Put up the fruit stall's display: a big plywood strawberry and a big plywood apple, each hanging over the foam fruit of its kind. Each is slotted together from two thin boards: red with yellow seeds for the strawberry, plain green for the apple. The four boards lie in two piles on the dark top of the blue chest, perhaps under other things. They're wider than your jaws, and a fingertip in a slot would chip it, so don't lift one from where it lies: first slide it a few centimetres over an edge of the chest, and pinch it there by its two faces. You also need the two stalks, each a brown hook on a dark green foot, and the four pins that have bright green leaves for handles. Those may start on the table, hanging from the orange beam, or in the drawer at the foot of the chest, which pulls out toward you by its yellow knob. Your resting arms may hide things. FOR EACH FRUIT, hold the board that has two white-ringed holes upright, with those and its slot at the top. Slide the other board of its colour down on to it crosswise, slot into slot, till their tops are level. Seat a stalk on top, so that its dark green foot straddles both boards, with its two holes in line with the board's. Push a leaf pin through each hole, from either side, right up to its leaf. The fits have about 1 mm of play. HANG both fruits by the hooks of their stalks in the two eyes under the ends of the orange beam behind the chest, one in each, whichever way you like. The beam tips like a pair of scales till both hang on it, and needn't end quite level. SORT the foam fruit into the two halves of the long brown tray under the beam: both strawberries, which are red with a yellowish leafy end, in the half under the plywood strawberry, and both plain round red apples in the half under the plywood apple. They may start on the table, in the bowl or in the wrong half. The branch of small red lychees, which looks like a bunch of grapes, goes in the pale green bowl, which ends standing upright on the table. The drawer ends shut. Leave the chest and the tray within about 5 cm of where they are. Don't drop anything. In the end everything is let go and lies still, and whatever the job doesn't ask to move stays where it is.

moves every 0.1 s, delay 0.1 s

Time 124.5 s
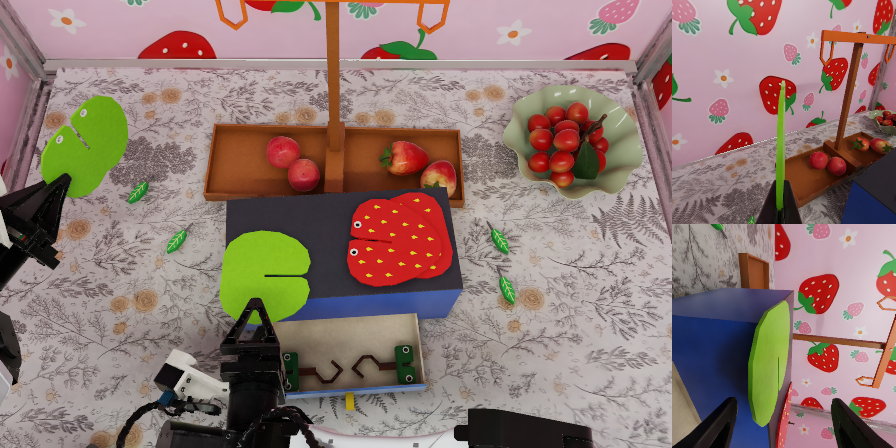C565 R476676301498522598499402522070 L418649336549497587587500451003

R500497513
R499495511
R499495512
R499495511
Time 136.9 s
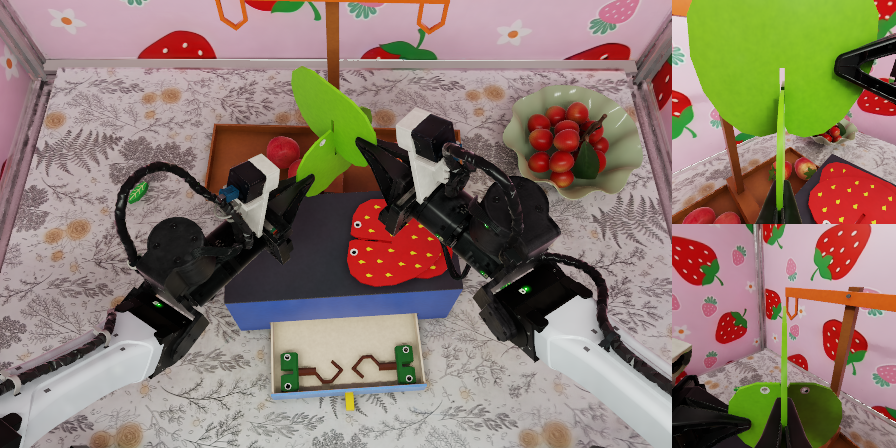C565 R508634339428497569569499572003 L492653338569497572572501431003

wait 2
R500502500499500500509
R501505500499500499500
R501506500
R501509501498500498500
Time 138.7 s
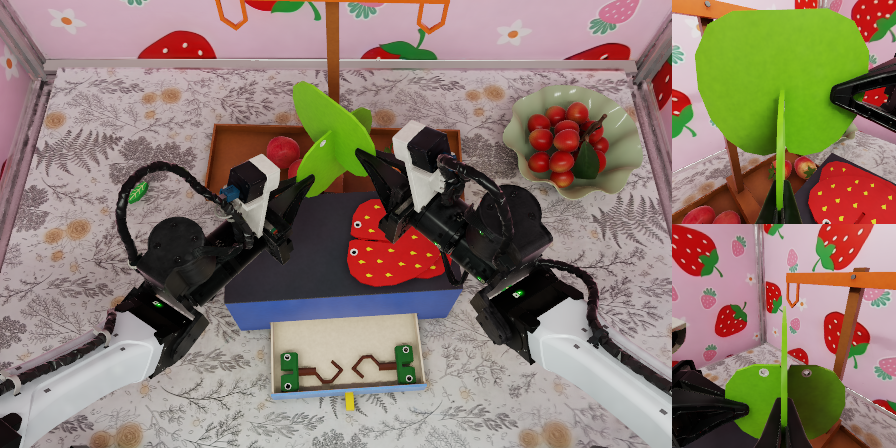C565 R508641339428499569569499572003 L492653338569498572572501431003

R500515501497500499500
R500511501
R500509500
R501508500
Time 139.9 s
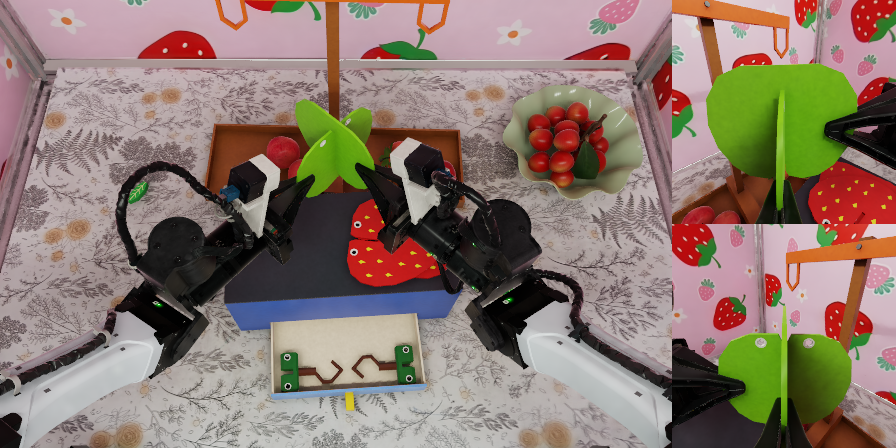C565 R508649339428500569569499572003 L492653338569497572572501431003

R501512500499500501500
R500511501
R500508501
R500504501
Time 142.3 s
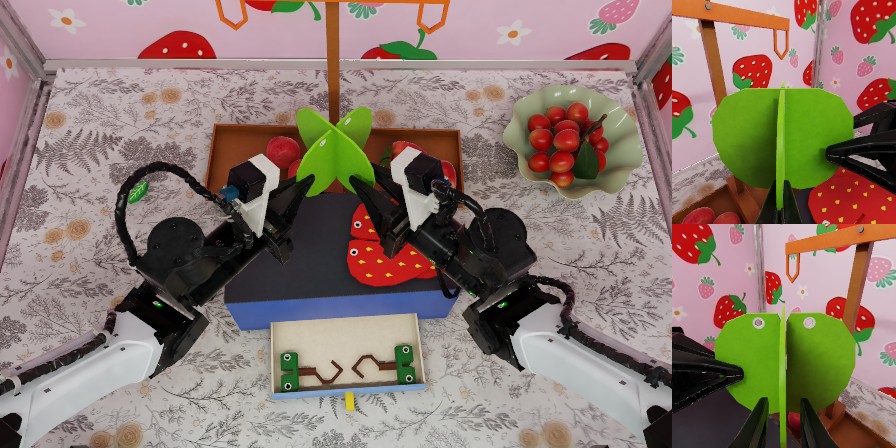C565 R508653339427500569569501573025 L492653338569497572572501431003

R521499480
R527499469501499497509
R525493464501497495509
R514498463499494488505
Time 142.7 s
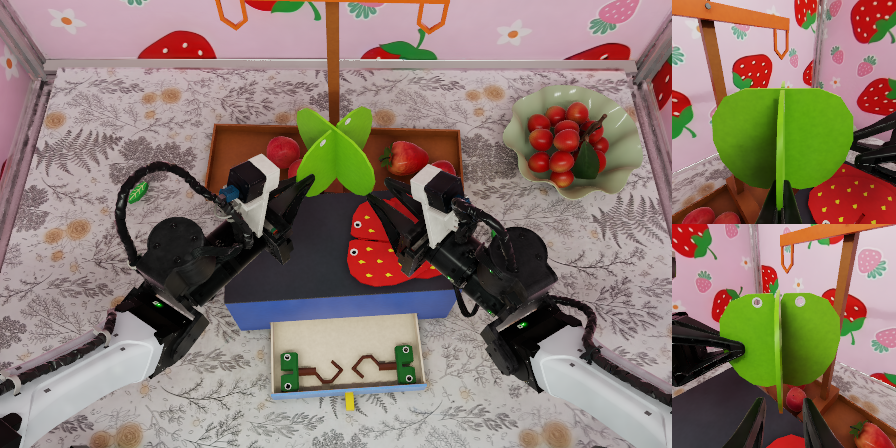C565 R516653332429502570570501571033 L492653338569497572572501431003

R506508463495491481500
R500520464492490475500
R499525464490490472500
R497521463490489471500
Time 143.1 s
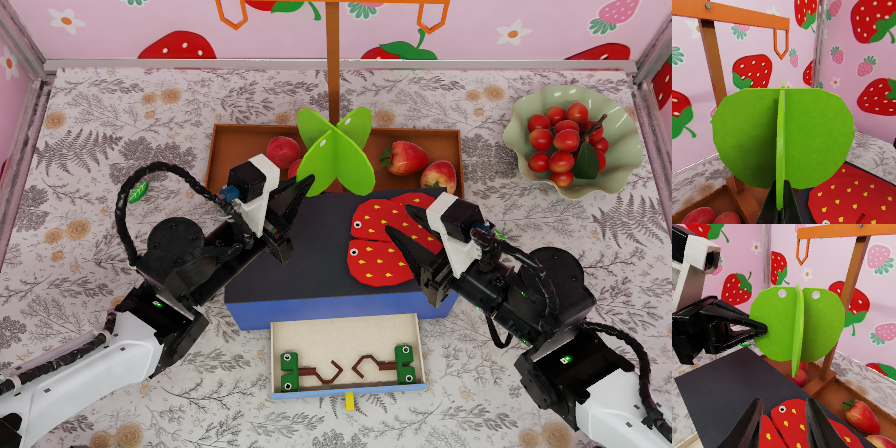C565 R519655322427518566565493575034 L492653338569497572572501431003

R499518462491489471500
R501519462491490471500
R504521463491491471500
R505523465491491471500
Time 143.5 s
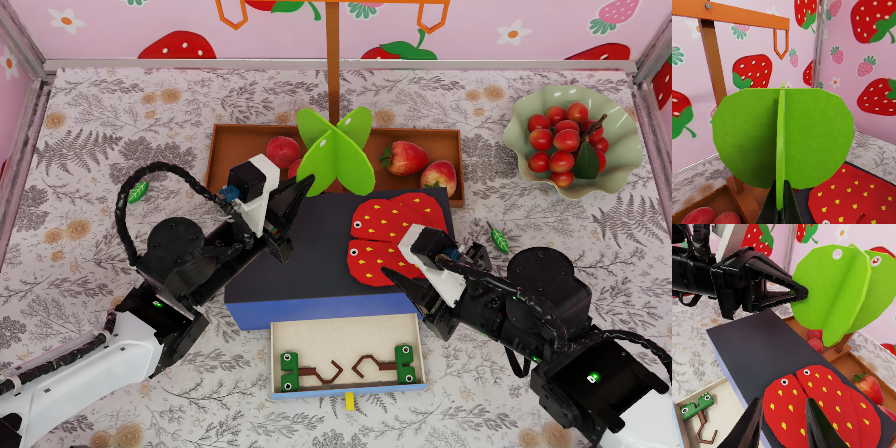C565 R517659310428542555554485583034 L492653338569497572572501431003

R507522467491491472500
R507522471492491472500
R507523473492491472500
R506525477492491472500
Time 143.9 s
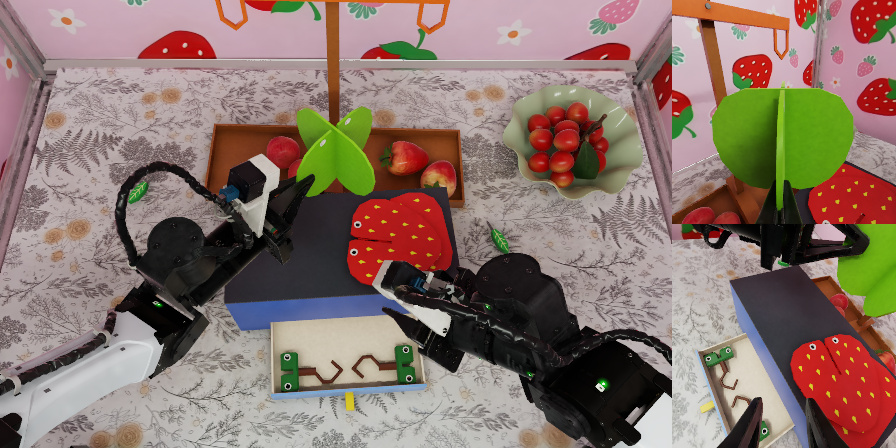C565 R518666301438565544543481588034 L492653338569497572572501431003

R507525478492491473500
R507526482492491473500
R507526484493490474500
R506528488493490474500
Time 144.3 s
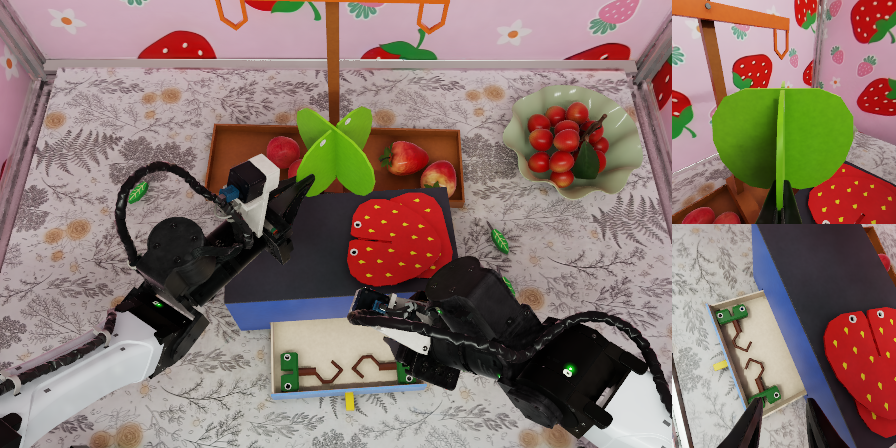C565 R518675296455583532530480593034 L492653338569497572572501431003

R505529489493490475500
R504530493493489475500
R504530495493489475500
R504531496492489475500
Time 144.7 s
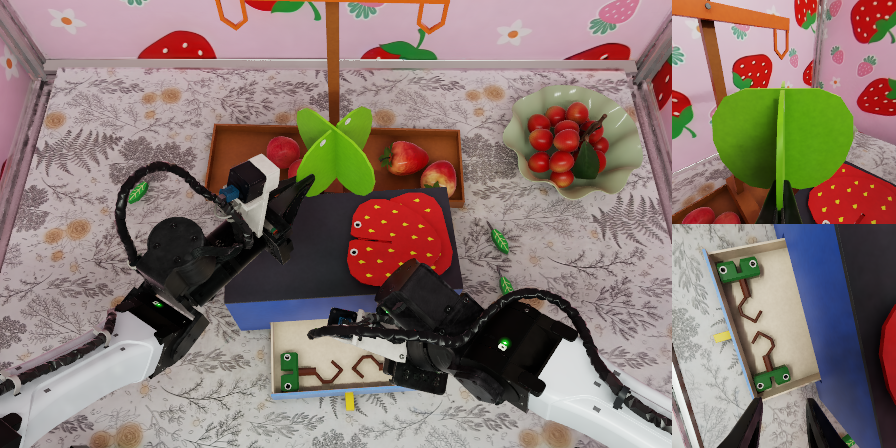C565 R519686294475594522518483597034 L492653338569497572572501431003

R504532496492489475500
R504520496494491482500
R505517496495491484500
R504514496495491485500
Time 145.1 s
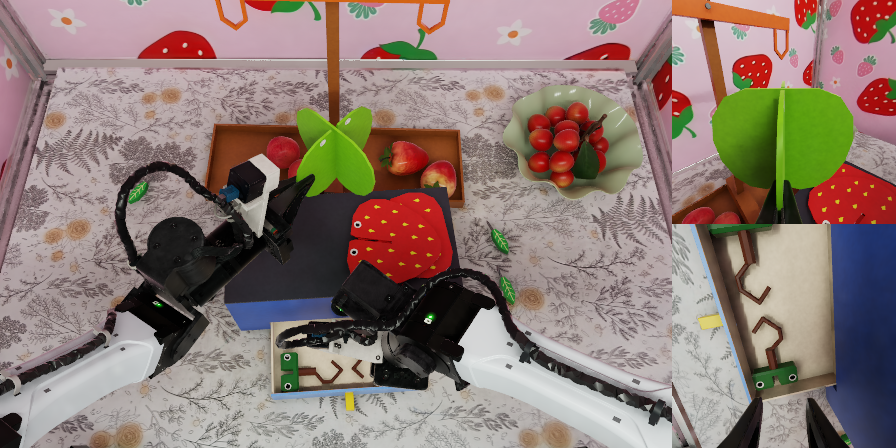C565 R519695294492599514509486599034 L492653338569497572572501431003

R503517496494491484500
R504513495494493487500
R506510495495494488500
R505506495495494490500
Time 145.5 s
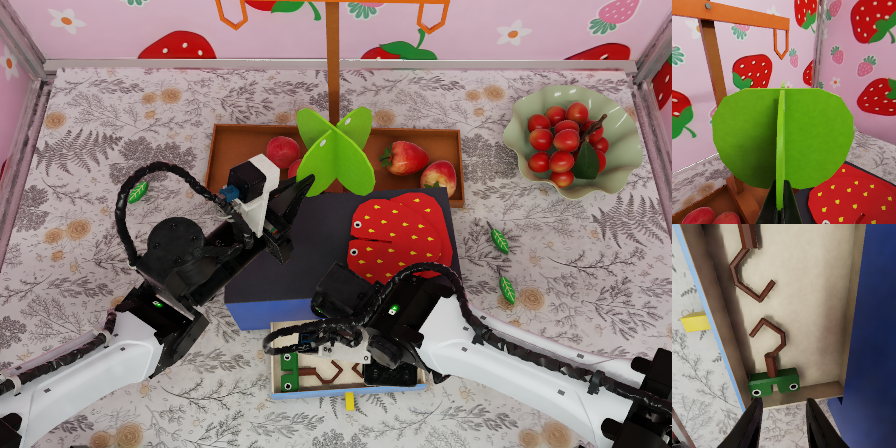C565 R518701295504599511503489599034 L492653338569497572572501431003

R504508495495494490500
R506509494495494489500
R506508494495494489500
R506507494495494490500
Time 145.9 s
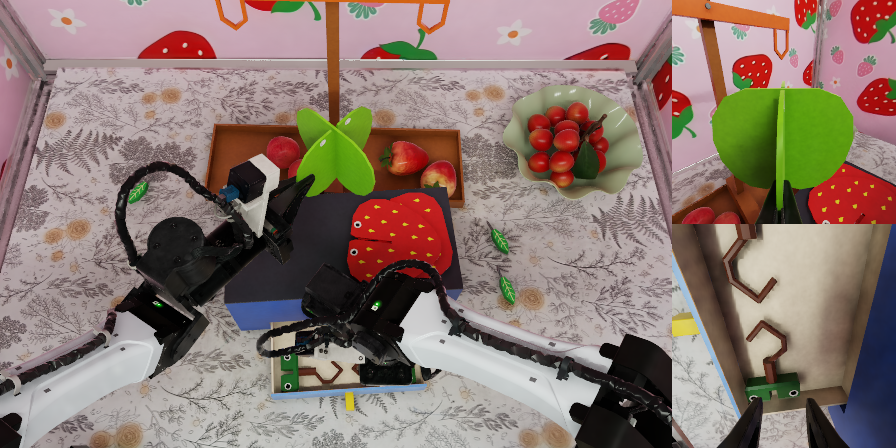C565 R518704295510599509500491600034 L492653338569497572572501431003

R506506494494494490500
R507504493495494491500
R507501493495495493500
R507499492496495494500
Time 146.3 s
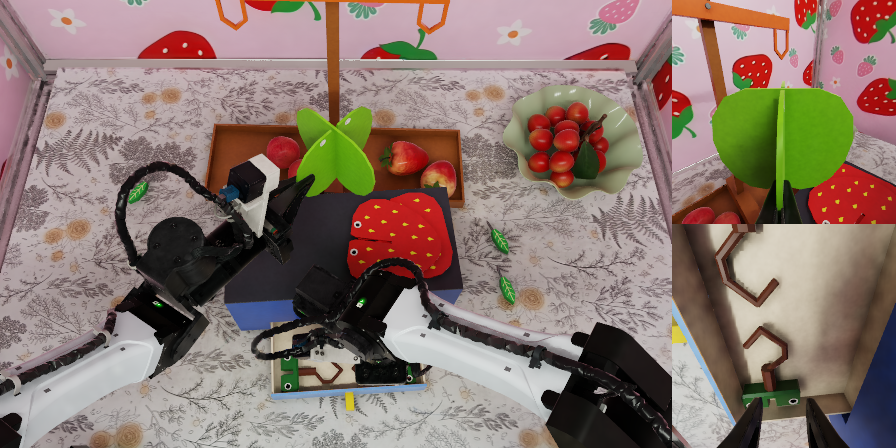C565 R518707295514599508498492600034 L492653338569497572572501431003

R507498493496496495500
R507498493496496495500
R506498493496496495500
R506499493496497495500
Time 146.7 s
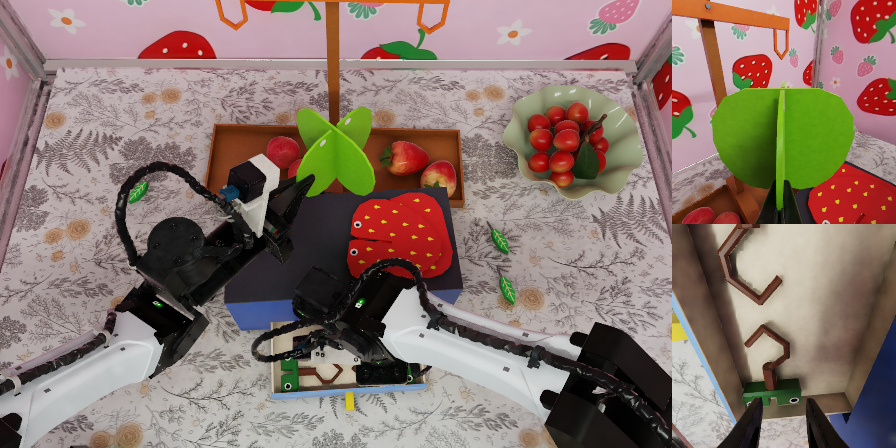C565 R518706295515599508497493600034 L492653338569497572572501431003

R505500495497498496500
R504500496498499497500
R502500498
hold
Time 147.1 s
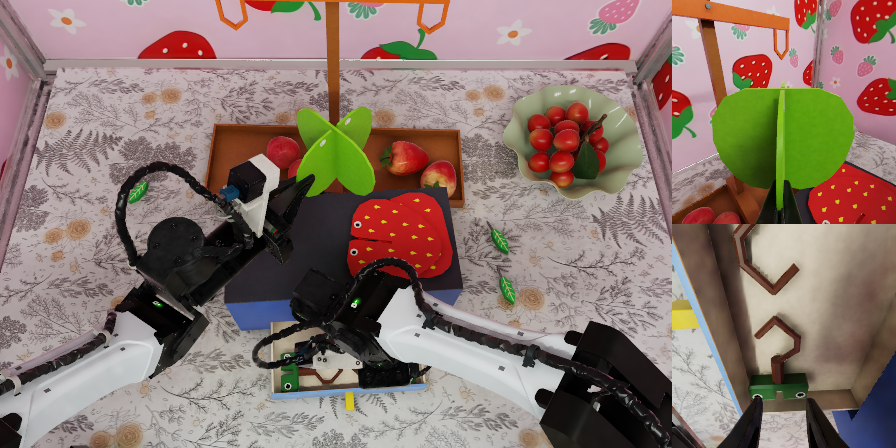C565 R519706294519598505494496600034 L492653338569497572572501431003

hold
hold
R500507499499500502495
R501513498498499504495
R501513498498499504500
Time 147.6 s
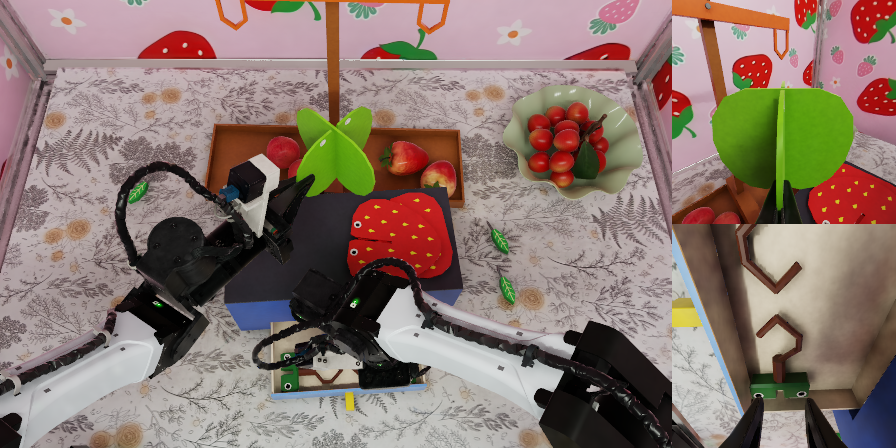C565 R519706294519598505494496600031 L492653338569497572572501431003

R502515497497499504500
R499514499498500504500
R500513499498500504500
R500513499499501503500
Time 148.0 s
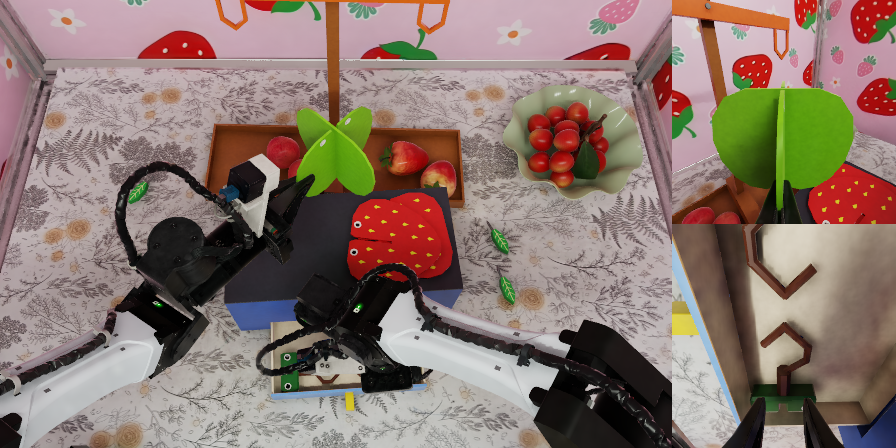C565 R520710293517599504491497600029 L492653338569497572572501431003

R500514499499501503500
R500512500
R500513500
R501513500
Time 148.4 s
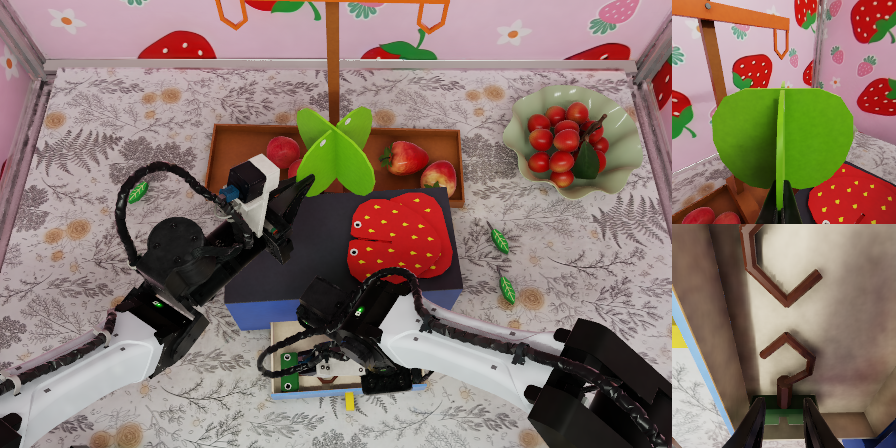C565 R519712293516599504491497600029 L492653338569497572572501431003

R502512499
R502509499
R501507499
R501506499
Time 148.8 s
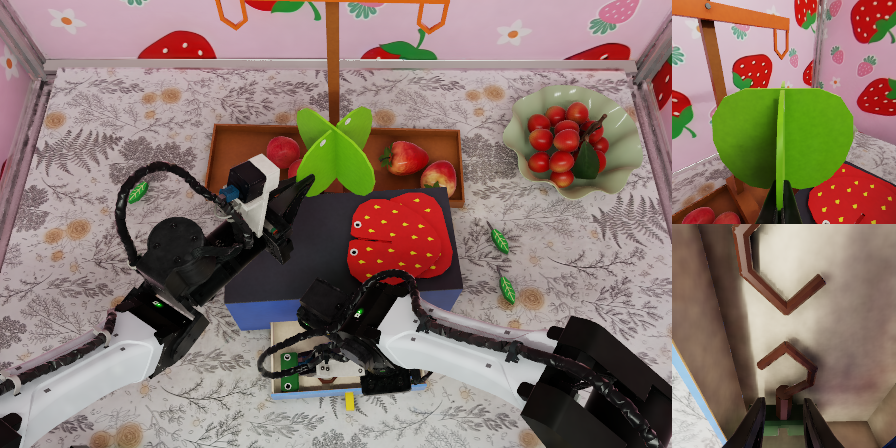C565 R519714293515599505491497600029 L492653338569497572572501431003

R502506499
R502506499
R502505499
R501503499
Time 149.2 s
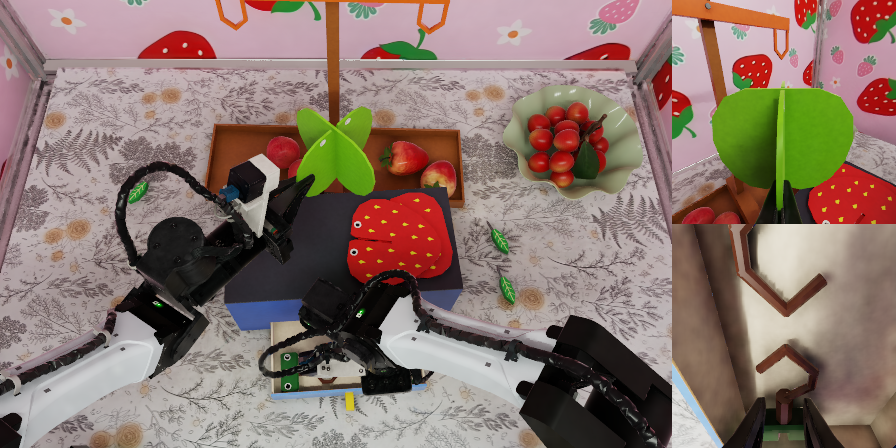C565 R520715293515599504492497600029 L492653338569497572572501431003

hold
hold
hold
hold
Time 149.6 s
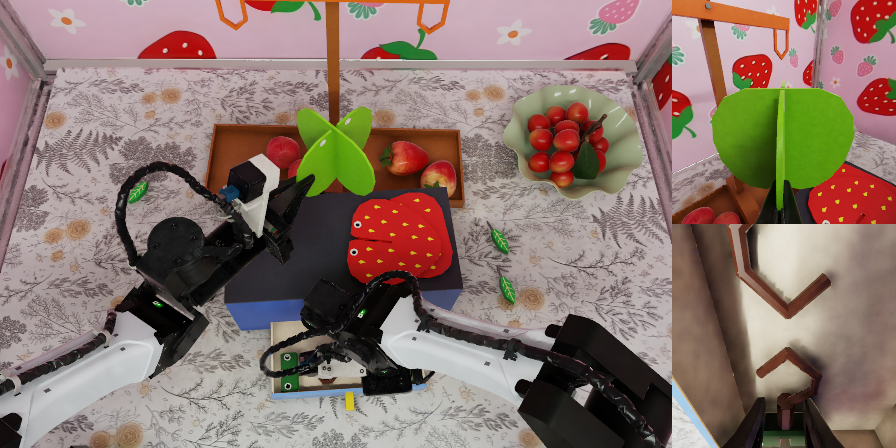C565 R520716293514599503492498600029 L492653338569497572572501431003

hold
R501499500500500499471
R501499500500500499471
R500499500500500499490
R500499500500500499491
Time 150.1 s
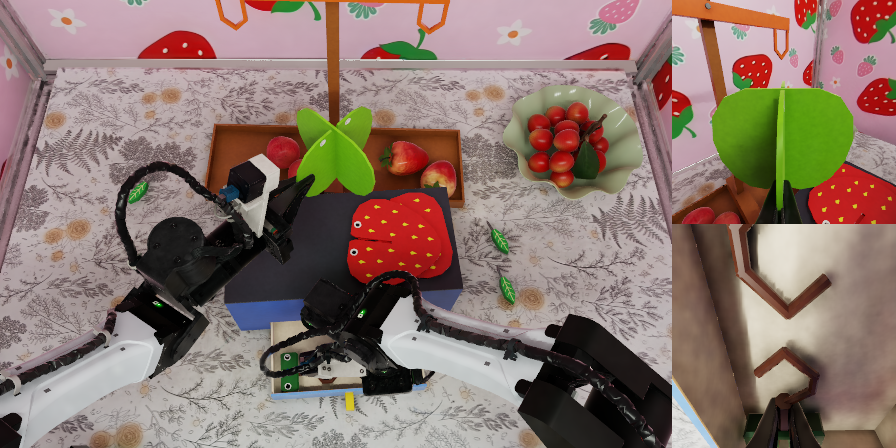C565 R520716292515599503492498600010 L492653338569497572572501431003

R500499500500500499491
R500499500500500500491
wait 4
R500485502
R499471502
R499458503
R500449503
R503439500
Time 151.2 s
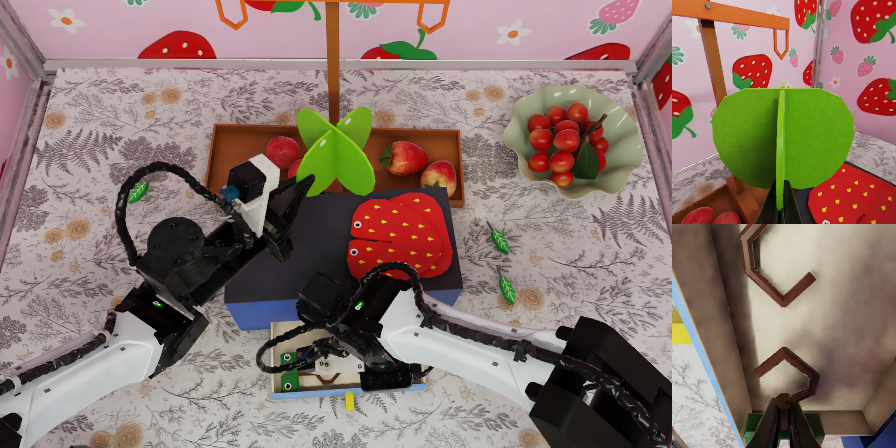C565 R519709293515599503492498600010 L492653338569497572572501431003

R505432497500501502491
R504428498502503507491
R503427500504506512491
R501428502505508517491
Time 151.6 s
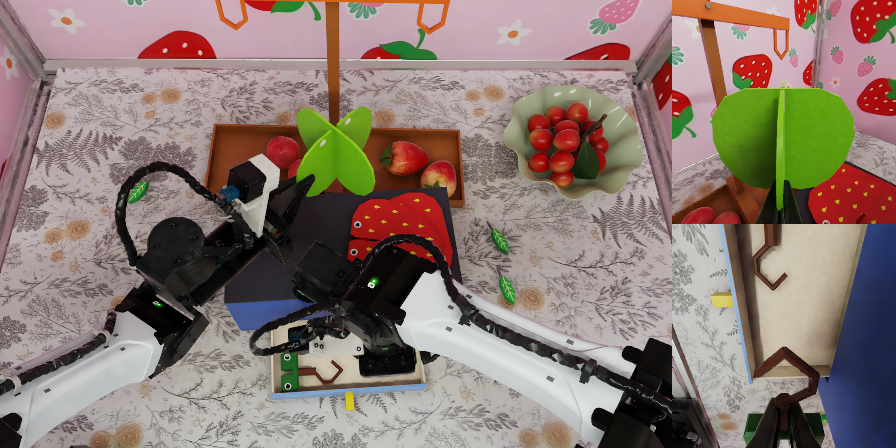C565 R517686295507600506494494600010 L492653338569497572572501431003

R497430504505509520491
R493432506506510522491
R491432507506510523491
R489432507506511523491
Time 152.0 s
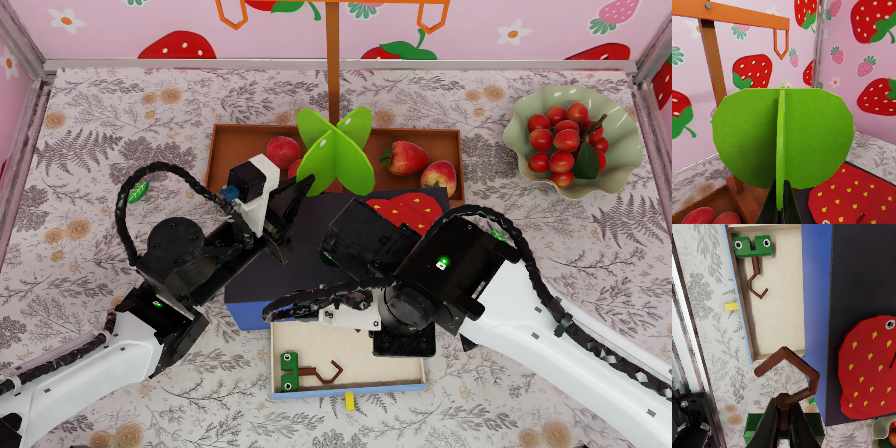C565 R516665298489599513505487599010 L492653338569497572572501431003

R488430508507511525491
R488430508507511525491
R489430509507511526491
R488434513508511526491
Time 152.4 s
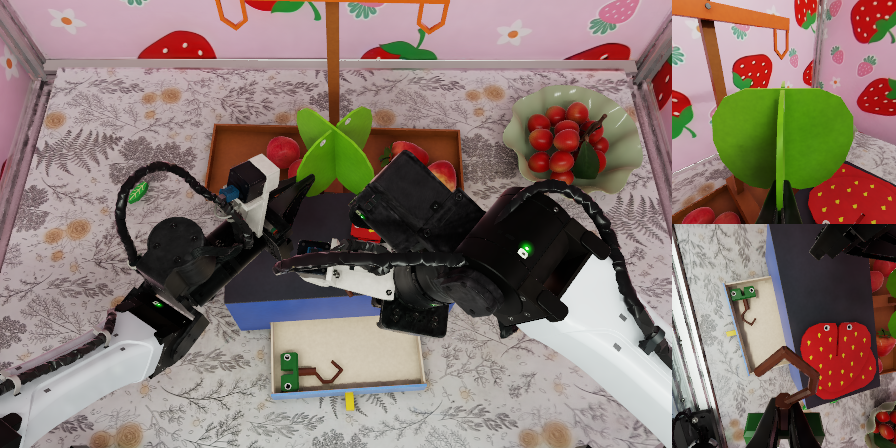C565 R513644301469593522518483597010 L492653338569497572572501431003

R487440516508511527491
R486449521508510527491
R484452527510510529491
R481454534512510531491
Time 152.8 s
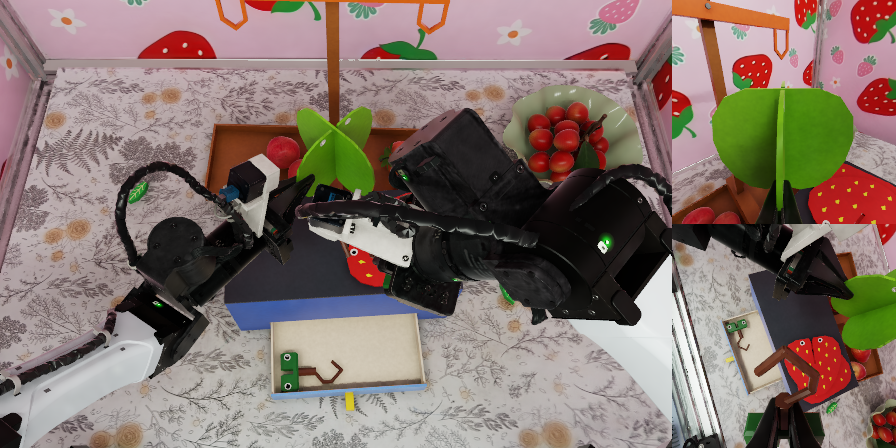C565 R512633306456585530532483593010 L492653338569497572572501431003

R479455537514510532491
R478462541515510532491
R477464545516510532491
R476465549517511533491
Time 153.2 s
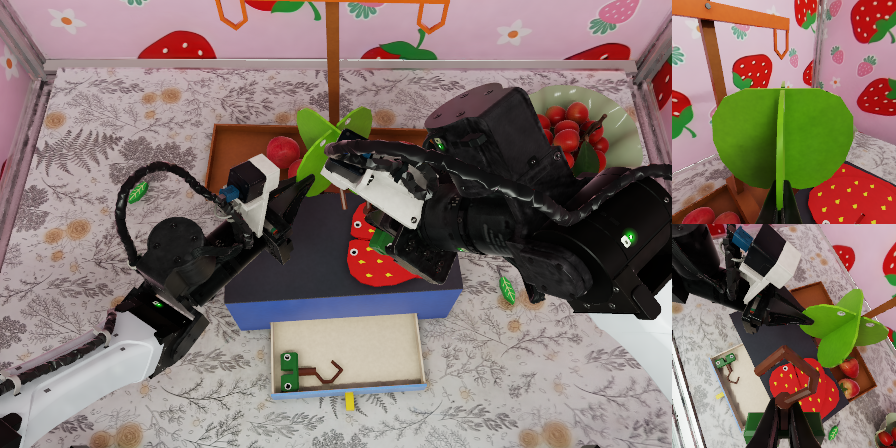C565 R510629315445574540544485589010 L492653338569497572572501431003

R476462551518511535491
R478459551520511535491
R479455551521510536491
R484452537520507530491
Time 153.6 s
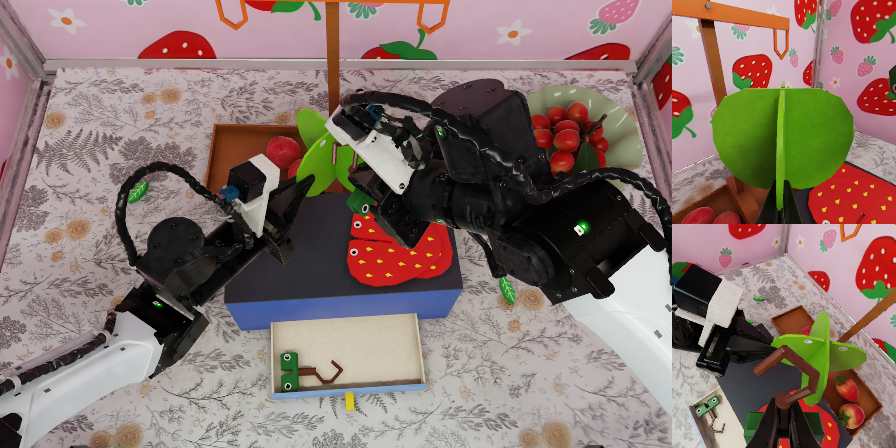C565 R505633330437557553559490580010 L492653338569497572572501431003

R486450533519506529491
R487451530519506527491
R488457530517506525491
R491462524515505521491
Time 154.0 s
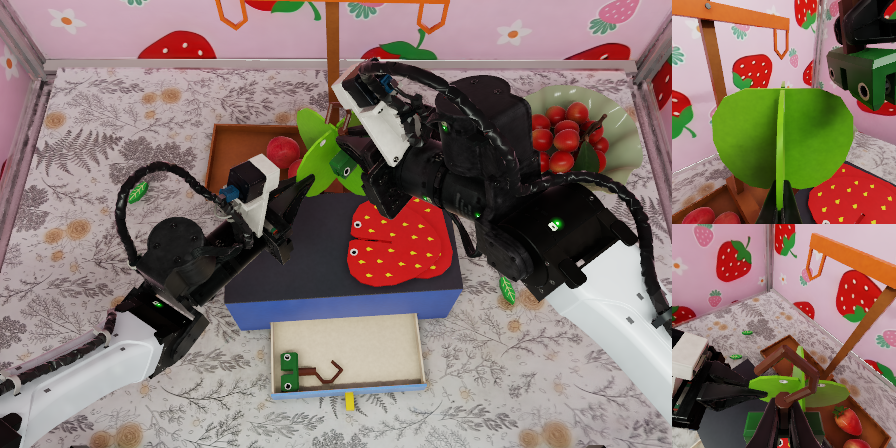C565 R502629338433541561565494576010 L492653338569497572572501431003

R492468521514504518491
R495473518513504516491
R496476516512504515491
R497477515511504514491
